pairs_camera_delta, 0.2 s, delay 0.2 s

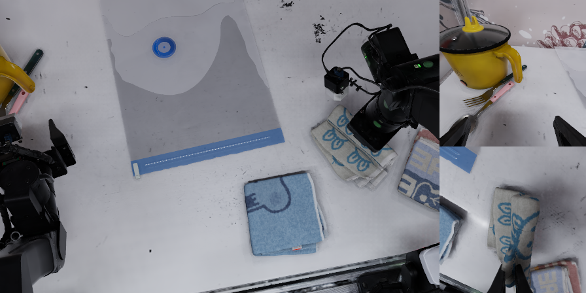R 255 -22 1011, -11 29 95, 70 -66 28, 9. L -342 -20 1013, -31 -73 60, 94 -32 10, 91. Camera 1046, 0 -34 -94

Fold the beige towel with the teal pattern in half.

R: position x=-29 y=+24 z=+10 rotation rx=+16.3 ry=+16.2 rz=-2.3 grip=-9
